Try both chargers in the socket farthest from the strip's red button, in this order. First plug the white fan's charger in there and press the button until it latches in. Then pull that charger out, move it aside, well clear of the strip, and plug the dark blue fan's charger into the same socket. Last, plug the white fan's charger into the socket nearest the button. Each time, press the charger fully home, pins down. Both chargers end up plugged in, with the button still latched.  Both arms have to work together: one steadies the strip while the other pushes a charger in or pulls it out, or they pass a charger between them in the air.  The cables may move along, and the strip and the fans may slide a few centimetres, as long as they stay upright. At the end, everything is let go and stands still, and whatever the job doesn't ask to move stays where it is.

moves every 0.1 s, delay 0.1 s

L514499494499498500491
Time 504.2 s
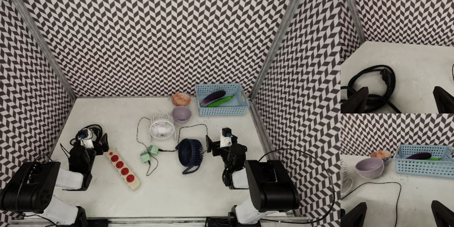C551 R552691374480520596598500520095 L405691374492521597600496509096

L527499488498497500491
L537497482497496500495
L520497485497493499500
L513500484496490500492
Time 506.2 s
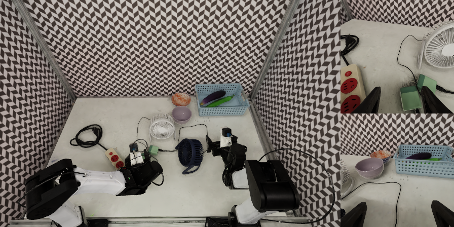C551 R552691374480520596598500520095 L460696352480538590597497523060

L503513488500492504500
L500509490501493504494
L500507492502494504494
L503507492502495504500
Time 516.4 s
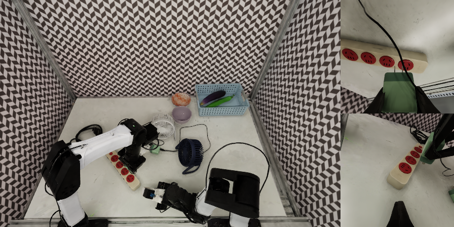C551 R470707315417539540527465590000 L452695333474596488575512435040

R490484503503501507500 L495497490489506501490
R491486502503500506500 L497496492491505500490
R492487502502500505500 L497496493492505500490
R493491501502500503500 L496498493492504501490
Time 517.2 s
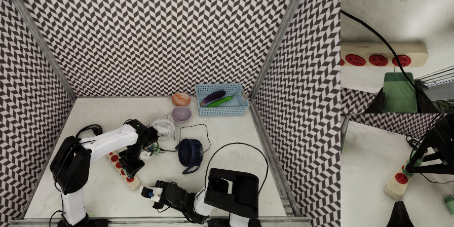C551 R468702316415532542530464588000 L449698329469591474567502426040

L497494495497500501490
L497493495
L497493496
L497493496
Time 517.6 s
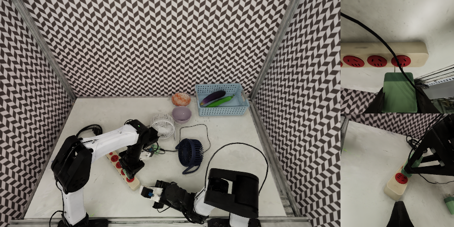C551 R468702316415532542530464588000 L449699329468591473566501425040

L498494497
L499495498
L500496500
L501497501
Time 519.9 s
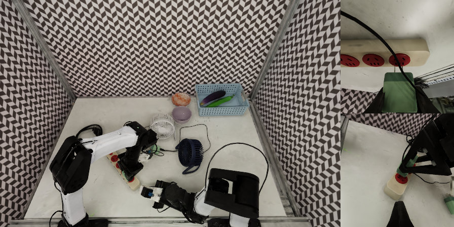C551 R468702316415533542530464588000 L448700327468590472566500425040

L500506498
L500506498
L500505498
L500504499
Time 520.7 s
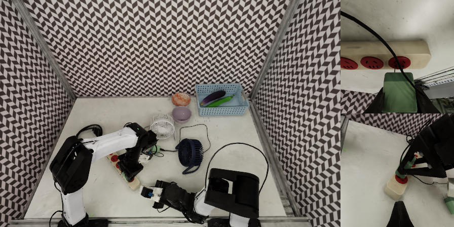C551 R468702316415533542530464588000 L448702327468590472567500426040

L501503499
L501505499
L501506499
L501507499
L500506500
L500506500
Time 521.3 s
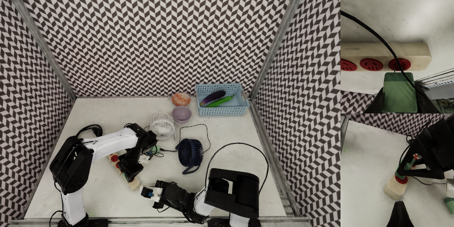C551 R468702316415533542530464588000 L448703327468591472567500426040

L499505501
L499505501
L500507501
L501510500
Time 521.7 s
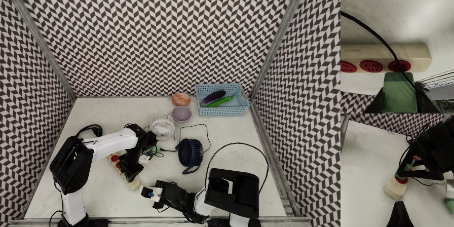C551 R468702316415533542530464588000 L448703327469591472567501426040

L501511500
L502513500
L503514501499500501490
L503515501
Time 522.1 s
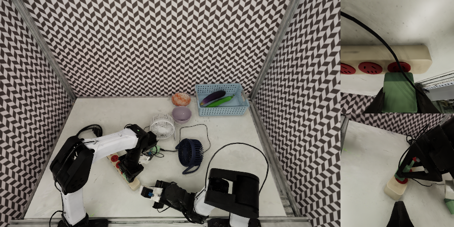C551 R468702316415533542530464588000 L448704327469591472567500426040

L504514502
L504514502
L504514503
L504513503
L504514503
L504514502
L504513503
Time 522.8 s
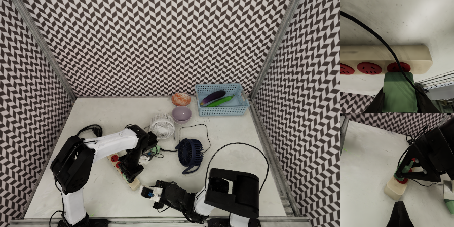C551 R468702316415533542530464588000 L448705326469591471568500426040

L504511503
L503508502
L503508502
L503508502
L503508502
L503508502
L503508502
L503508502
L503508502
L503509502
L503508502
L502504501500500500517
L500500500500500500517
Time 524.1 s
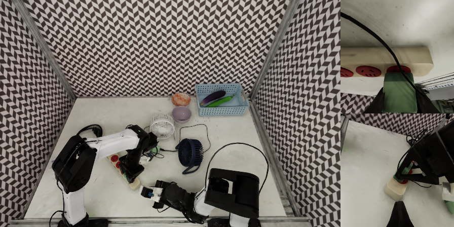C551 R468702316415533542530464588000 L448705327468590471568500426040

L500500500500500500516
L498497498
L503481502502500498500
L508465507506500495500
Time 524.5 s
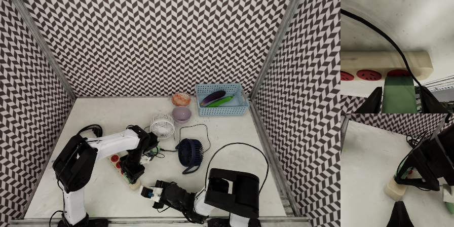C551 R468702316415533542530464588000 L449707327469591472568500426055

L507454514511499491495
L504447517515498487495
L488455517517497485487
L476467518518496485490
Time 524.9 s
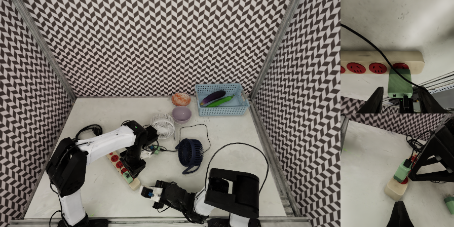C551 R468702316415533542530464588000 L452698332478596482568502427049

L468480520518495484484
L468487521519497484489
L472489525521498483484
L474490528523499482490
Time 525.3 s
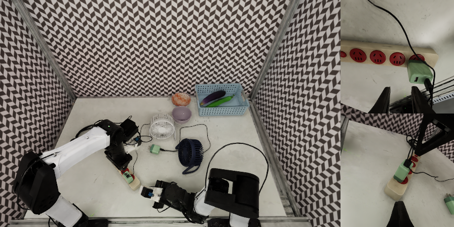C551 R468702316415533542530464588000 L441693336494600497575502434029

L474493530524499481487
L474495532525500481491
L476498532524501482490
L481497532523502483495
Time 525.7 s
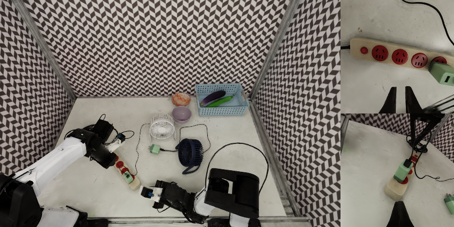C551 R468702316415533542530464588000 L429695341509599514581501442012

L486495530522503486500
L495491525518505490500
L497489523517505492492
L496488521516504492492
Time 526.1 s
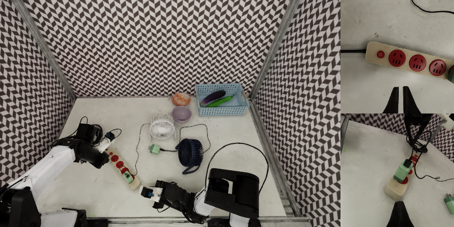C551 R468702316415533542530464588000 L423699346520594526583498444004

L492490518514502493500
L493489516513502494500
L496488516513503495500
L496488514513503495500
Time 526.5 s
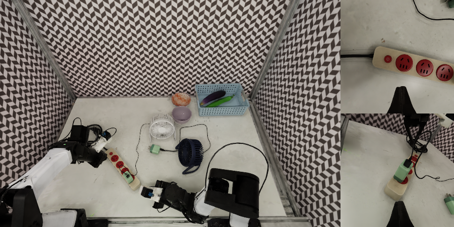C551 R468702316415533542530464588000 L420700349525591533583497445000

L496489513512503496500
L495488513512502496500
L497487513511503497500
L499487511510503498500
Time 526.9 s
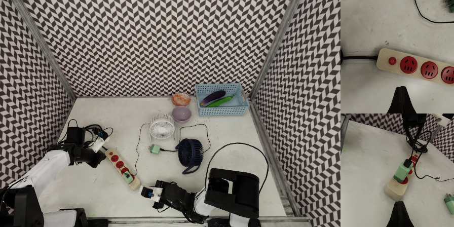C551 R468702316415533542530464588000 L418701350528589537584496445000

L501486510509503499500
L501487508508503499500
L500488507507502499500
L500488507507502499500
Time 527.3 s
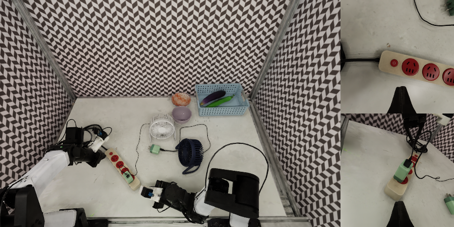C551 R468702316415533542530464588000 L418700351530587539583496445000

L500489506506502500500
L500492504504501500500
L500496502
L500498502
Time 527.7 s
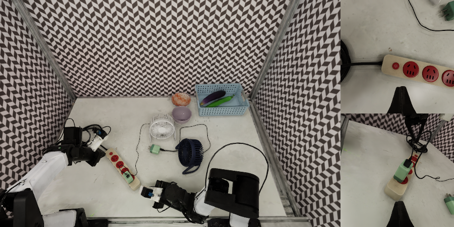C551 R468702316415533542530464588000 L418698352531585542582499443000

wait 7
L503508507
L506518514
L509526518
L509530516
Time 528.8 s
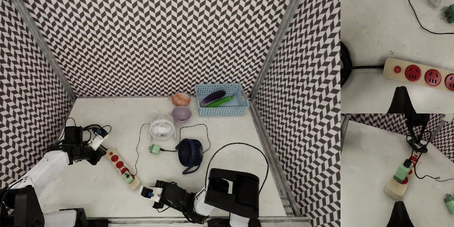C551 R468702316415533542530464588000 L419699355531584543582499443000

L507526513
L504523509
L503521506
L502520503
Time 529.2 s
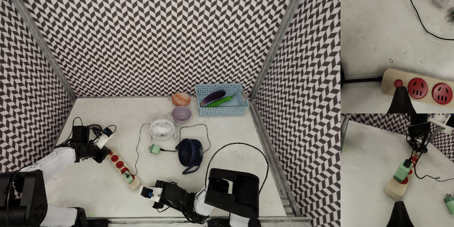C551 R468702316415533542530464588000 L422705360532584544582499442000

L500520498498498502500
L499519495497498502500
L499518493496499502500
L499518492495499502500
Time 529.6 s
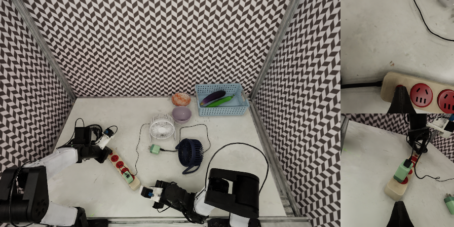C551 R468702316415533542530464588000 L422708361532584545582500443000

L499519491495499502500
L498518490495499502500
L498517490495499502500
L499514491495499502500
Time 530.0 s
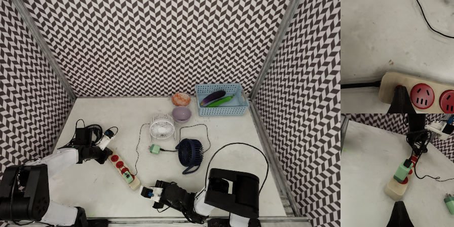C551 R468702316415533542530464588000 L422710361532584544582499443000

L499514491495499502500
L499514491495499502500
L499514491495499502500
L499514491495499502500
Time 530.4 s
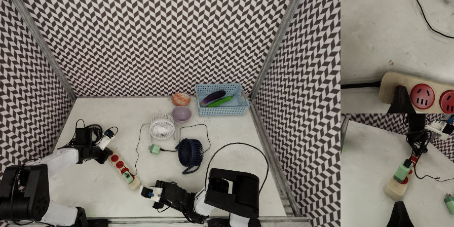C551 R468702316415533542530464588000 L422710361532584544582499443000

L498514491495499502500
L498512491495499502500
L498511491495499501500
L499510490495499501500
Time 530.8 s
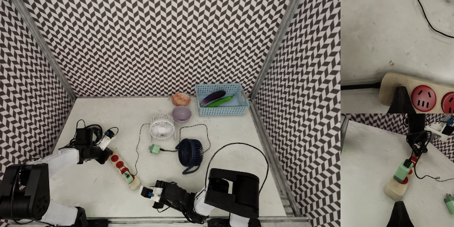C551 R468702316415533542530464588000 L422710361531584545582500443000

L499510490495499501500
L499510490495499501500
L499510490494500501500
L499510489494500501500
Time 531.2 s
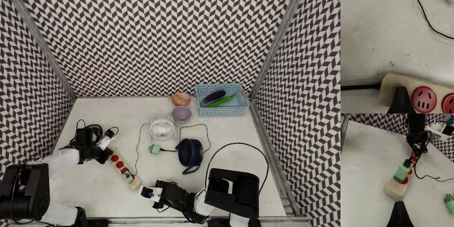C551 R468702316415533542530464588000 L422710361531584545582500443000

L499510489494500501500
L499510489494500501500
L499510489494500501500
L496493487495500501500
L494477485496500501500
L498460481495501503514
L503446479495502505509
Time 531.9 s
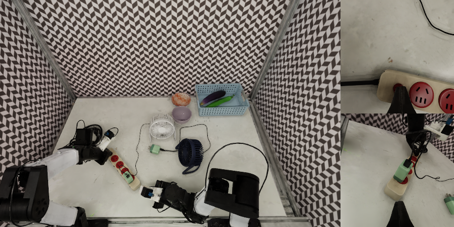C551 R468702316415533542530464588000 L422709358530586542583498444001

L514446481493504509520
L523455477490506512513
L518474478490503509508
L515481474487501511516
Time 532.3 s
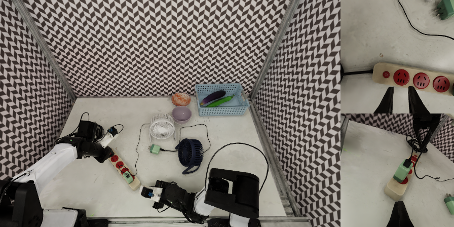C551 R468702316415533542530464588000 L428697353525591533578501438022

L515481473486500513516
L514479483491500510509
L517479482490501511513
L516482479488500513513
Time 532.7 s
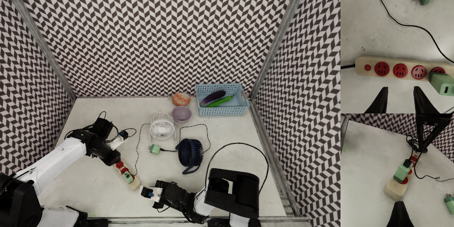C551 R468702316415533542530464588000 L434694345514597518575501434041

L524483477485502516512
L526486477484502516505
L512488483489499512500
L508491485490498511500
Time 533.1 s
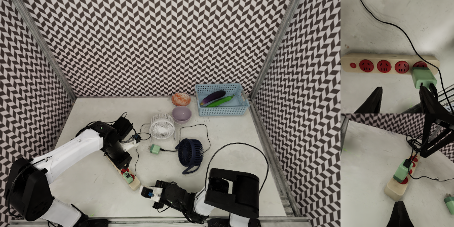C551 R468702316415533542530464588000 L444693339500600503570502429055

L509491485490499510500
L513491488491500510500
L511492491494500506500
L506491492495499505500
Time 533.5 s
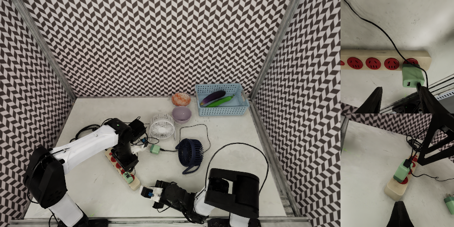C551 R468702316415533542530464588000 L448694335488599492569502427055

L505489494495499505500
L507489495495499504500
L508491494495500504500
L506491493495500504500
